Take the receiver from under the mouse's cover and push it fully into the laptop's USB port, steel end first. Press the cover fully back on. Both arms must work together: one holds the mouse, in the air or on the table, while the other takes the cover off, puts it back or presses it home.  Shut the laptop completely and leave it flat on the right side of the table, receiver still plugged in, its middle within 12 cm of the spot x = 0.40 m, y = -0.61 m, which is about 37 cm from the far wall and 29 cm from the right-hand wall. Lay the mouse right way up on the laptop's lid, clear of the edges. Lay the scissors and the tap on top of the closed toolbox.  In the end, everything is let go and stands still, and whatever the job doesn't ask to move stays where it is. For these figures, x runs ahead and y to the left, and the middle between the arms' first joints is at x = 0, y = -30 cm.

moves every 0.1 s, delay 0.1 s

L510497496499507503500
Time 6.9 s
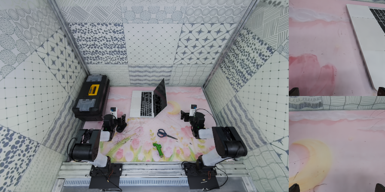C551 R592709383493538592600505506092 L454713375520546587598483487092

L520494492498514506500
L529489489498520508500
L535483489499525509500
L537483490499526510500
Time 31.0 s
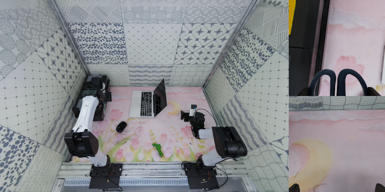C551 R592709383493538592600505506092 L433670383492585552599502513067

L472495529503508498500
L477497524503505499500
L479498524503506499500
L479498526503507499500
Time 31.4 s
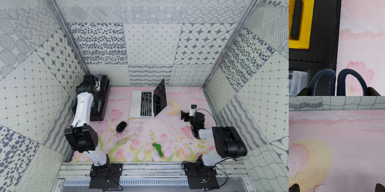C551 R592709383493538592600505506092 L423670388493586551599502510067

L473498532503508498500
L465502532503507499500
L466506531502507499500
L481505523502507498500
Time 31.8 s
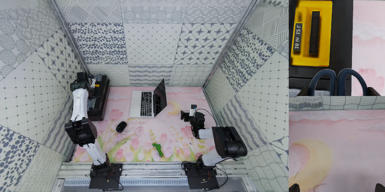C551 R592709383493538592600505506092 L412670395495585552600502507067

L488506520503507498500
L491507517503506498500
L494508517504505499500
L495511516504504499500
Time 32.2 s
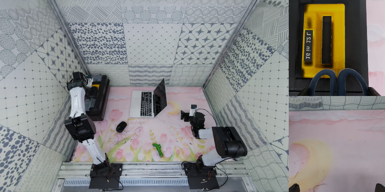C551 R592709383493538592600505506092 L406673398497586551600501504067

L499513515504503499500
L501516514504503498500
L500511513504502499500
L500504513505502499500
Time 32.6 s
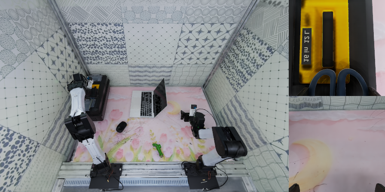C551 R592709383493538592600505506092 L405678398499587550600500502067

L499497514506502500520
L500497513505502499520
L500498512505502499513
L500498511504502499500
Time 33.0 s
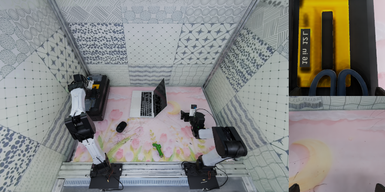C551 R592709383493538592600505506092 L405678399499586551600501502086

L500499510503501499500
L500500507
L500490505
L500477504
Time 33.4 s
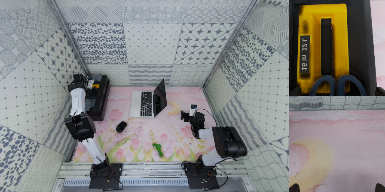C551 R592709383493538592600505506092 L405678401500585553600500501086

L500468500
L502467495
L504484490496500498500
L504501488493500498500
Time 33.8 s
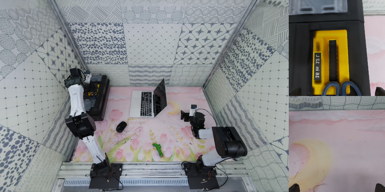C551 R592709383493538592600505506092 L404665405498581559600502500086

L504512488492500497500
L503511491493500498500
L502507493495500499500
L501504494497499499500
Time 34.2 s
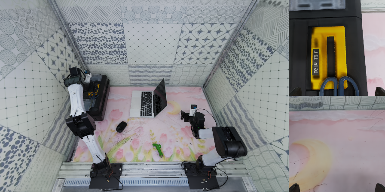C551 R592709383493538592600505506092 L405666403500583556600500500086

L501502496
L500501497
L500501498
hold
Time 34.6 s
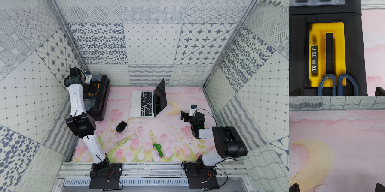C551 R592709383493538592600505506092 L405667402500584554600500500086

hold
hold
L511500490
L523500481499498500500
L533497473500497501500
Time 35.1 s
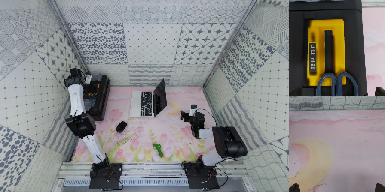C551 R592709383493538592600505506092 L406670400501586551600498501086

L526482484505498503500
L526477486508498504500
L525481485507497503500
L531491477504496502500
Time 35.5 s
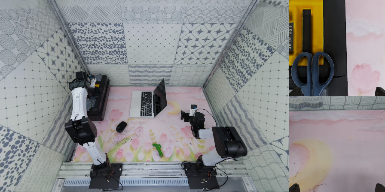C551 R592709383493538592600505506092 L416669392501587550600498502086

L524490485504497502500
L524488486505496502500
L524489484505495502500
L530493476503495502500
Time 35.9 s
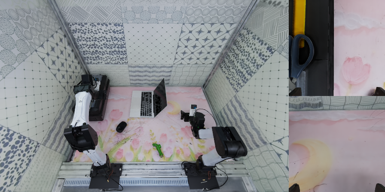C551 R592709383493538592600505506092 L425669386500587550600498504086

L524491483503497502500
L522490484504496502494
L523495481503495502494
L529500474502495502488
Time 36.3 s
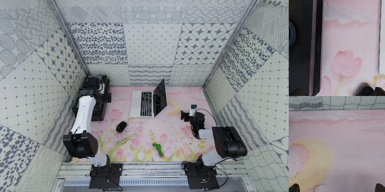C551 R592709383493538592600505506092 L434669379498587549600499506082

L523496482503496501488
L520496483504495501488
L521499481504494501488
L528504474502494502488
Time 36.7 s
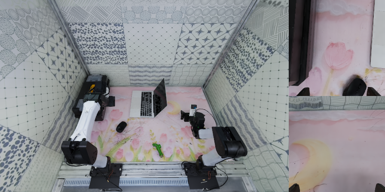C551 R592709383493538592600505506092 L443670372497587549600499508065

L522499482503496501493
L518500483504494501500
L519504480503493501500
L526509474502494502500
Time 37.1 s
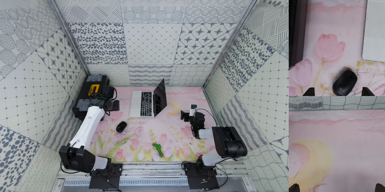C551 R592709383493538592600505506092 L452673366496587548600499510056

L519503483503495501500
L516503483503493501500
L517505480503492501500
L525509474502494502500
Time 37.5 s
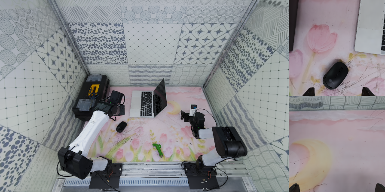C551 R592709383493538592600505506092 L461676359495588548599499512056

L517505480502494501500
L514505481502493502500
L516507479502492502500
L523510472501493502500
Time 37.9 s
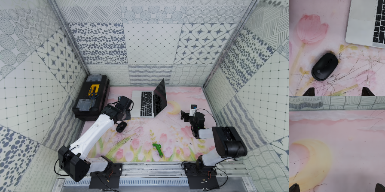C551 R592709383493538592600505506092 L470679353495588548599499513056

L514507479501494502500
L512508480502492502500
L514510479502492503500
L522514474501493504500
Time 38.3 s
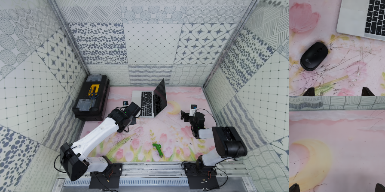C551 R592709383493538592600505506092 L479681346495588548599498516056

L513512481500494504500
L511512482500493504500
L514512480501493504500
L522514474501494504500
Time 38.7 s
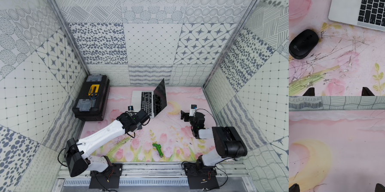C551 R592709383493538592600505506092 L487685339493588546598498518056

L515510482502495504500
L513508484502493503500
L516505483503493502500
L524507478503494502500
